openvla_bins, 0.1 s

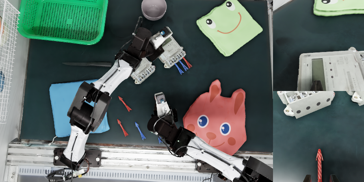R 97 62 890, -18 -57 81, 96 -26 2, 26. L 114 -210 913, 68 -37 63, 55 83 -10, 0. Camera 940, 0 -13 -99

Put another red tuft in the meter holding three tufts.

127 128 135 128 128 127 72 128 128 128 128 128 128 0
